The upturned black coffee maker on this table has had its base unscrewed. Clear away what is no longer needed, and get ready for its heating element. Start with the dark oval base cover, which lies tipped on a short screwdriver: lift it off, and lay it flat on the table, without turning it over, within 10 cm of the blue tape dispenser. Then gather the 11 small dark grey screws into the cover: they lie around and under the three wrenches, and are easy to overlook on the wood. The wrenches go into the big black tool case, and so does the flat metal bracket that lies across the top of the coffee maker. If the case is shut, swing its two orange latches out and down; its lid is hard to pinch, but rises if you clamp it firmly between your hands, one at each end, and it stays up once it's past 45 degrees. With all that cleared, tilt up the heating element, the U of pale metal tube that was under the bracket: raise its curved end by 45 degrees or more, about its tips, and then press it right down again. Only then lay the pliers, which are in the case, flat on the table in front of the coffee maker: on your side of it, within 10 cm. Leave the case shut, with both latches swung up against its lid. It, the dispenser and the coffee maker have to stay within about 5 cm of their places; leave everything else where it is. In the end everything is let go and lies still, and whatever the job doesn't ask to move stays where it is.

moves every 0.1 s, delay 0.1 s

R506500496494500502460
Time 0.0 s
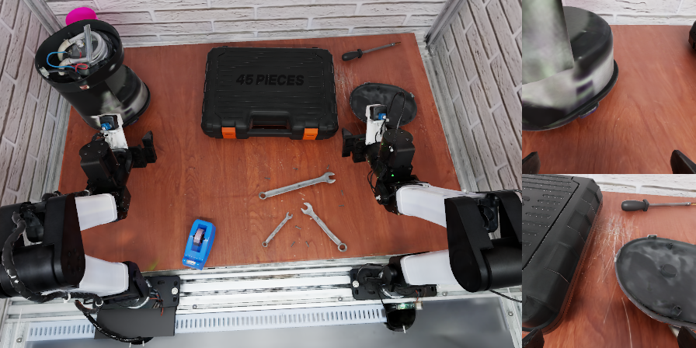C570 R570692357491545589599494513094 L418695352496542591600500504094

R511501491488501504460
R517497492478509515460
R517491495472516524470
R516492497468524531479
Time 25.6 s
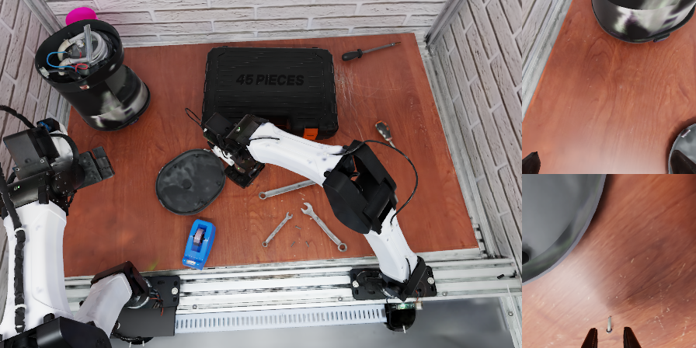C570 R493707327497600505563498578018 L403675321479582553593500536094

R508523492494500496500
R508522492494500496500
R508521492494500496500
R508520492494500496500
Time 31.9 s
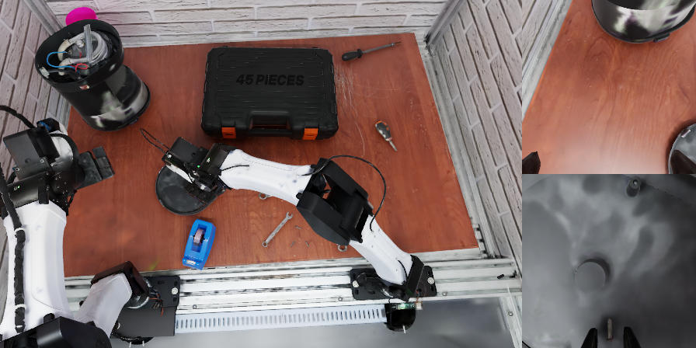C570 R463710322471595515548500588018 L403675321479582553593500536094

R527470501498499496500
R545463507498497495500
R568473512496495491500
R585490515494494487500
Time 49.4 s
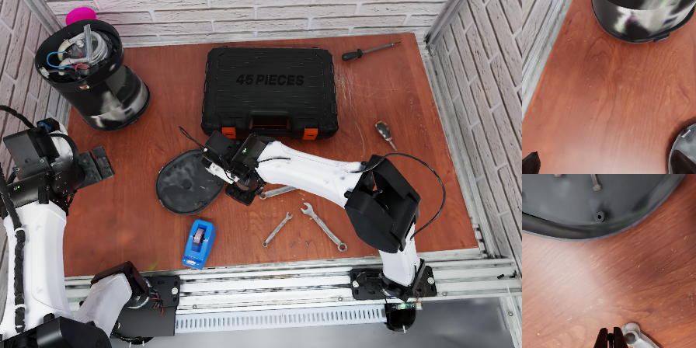C570 R489701318488599508549499587004 L403675321479582553593500536094

R436512538504502508496
R462524520501501504496
R481527508
R495515499
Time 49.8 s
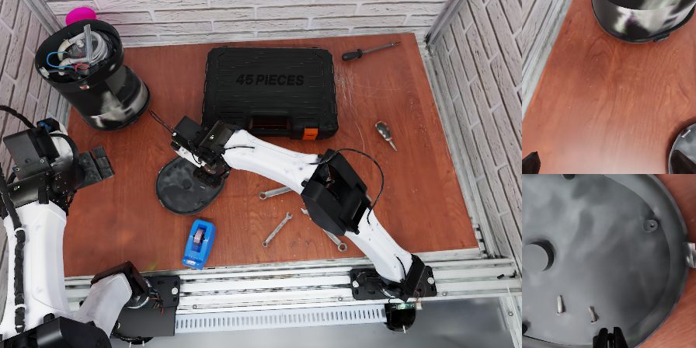C570 R471707329482598512549498587004 L403675321479582553593500536094

R495503499
R493498500500501503496
R494498499
R494498498
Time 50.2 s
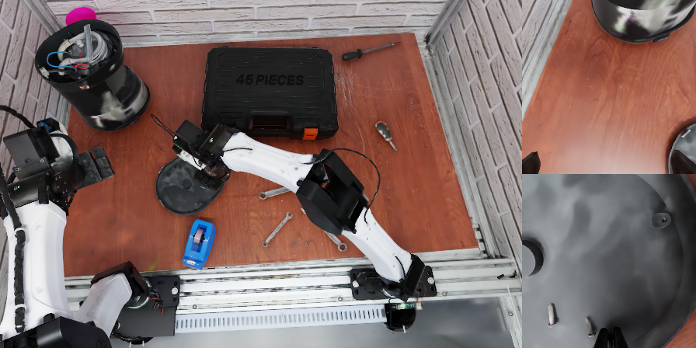C570 R471710329482598512549499587004 L403675321479582553593500536094

R494498499
R495498500
R496498501
R496498501
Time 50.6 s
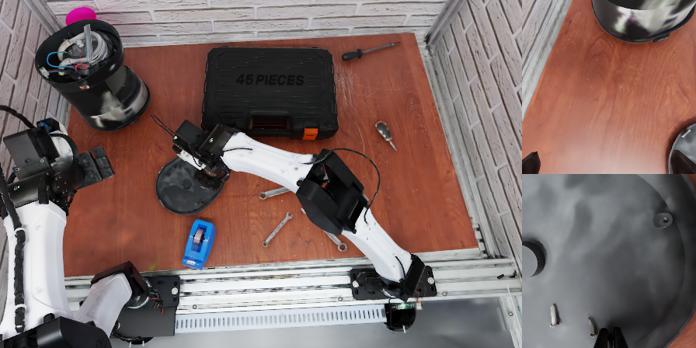C570 R471710329482598511550500587004 L403675321479582553593500536094

R497498501
R498498501
R498498501
R499498501
hold
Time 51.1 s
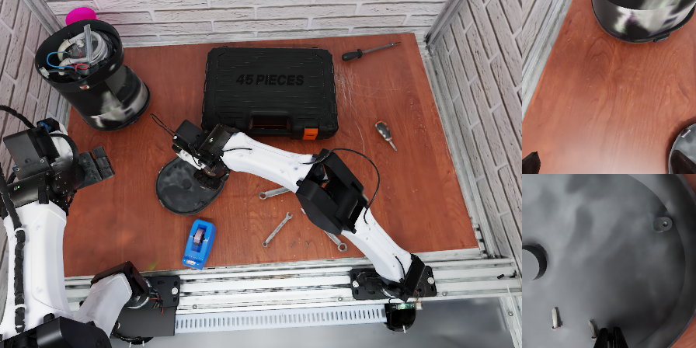C570 R470710329481598511551500586004 L403675321479582553593500536094

hold
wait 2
R500500500500500500516
R500500500500500500516
R500500500500500500512
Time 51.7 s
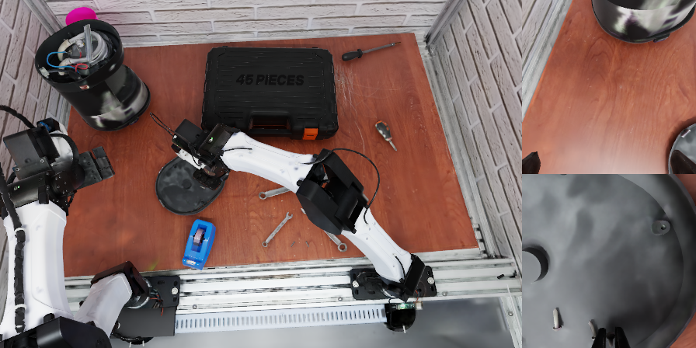C570 R470710329481597511551500586012 L403675321479582553593500536094

hold
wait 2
R502489498
R504477497
R518468484502489497500
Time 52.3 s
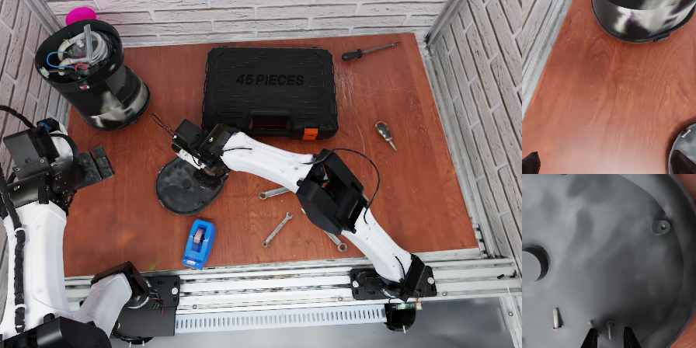C570 R470710329481597511551500586018 L403675321479582553593500536094

R531460471504479496500
R547464456505466493500
R552470449506456492500
R551481448505449491500
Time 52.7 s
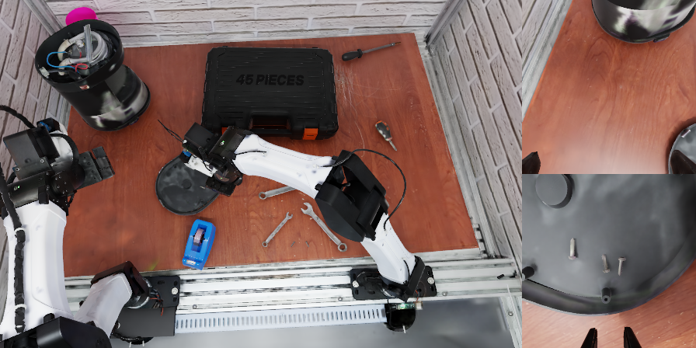C570 R481703320485599508534497594018 L403675321479582553593500536094

R550491451505446490500
R550494453504445491500
R551494454503444491500
R553492452502444493500
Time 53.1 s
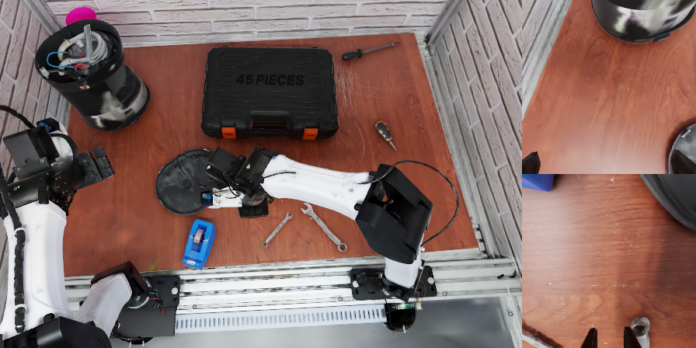C570 R498702304492600503486496599018 L403675321479582553593500536094

R554492451501443493500
R555498450501447494500
R554503451500452495500
R542514464500467496500
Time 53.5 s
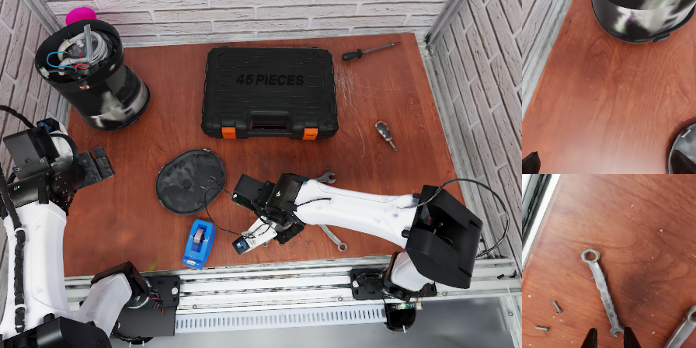C570 R515701289497600500439498579018 L403675321479582553593500536094

R528520479500480497500
R513516492501489498500
R507509496501493499500
R505503497501495499500
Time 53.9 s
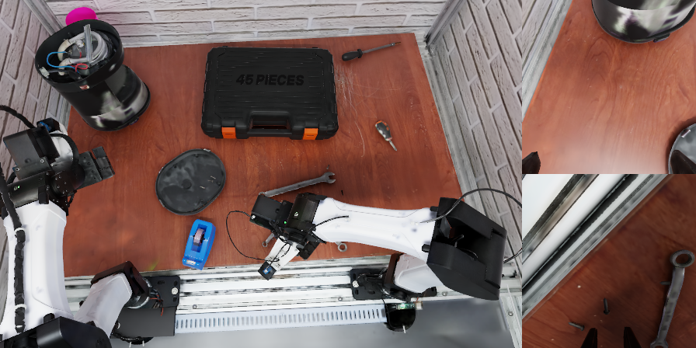C570 R523705283499600499424500566018 L403675321479582553593500536094

R507503496500496498500
R509503496500497497500
R510503495500497497500
R510503496500497497500
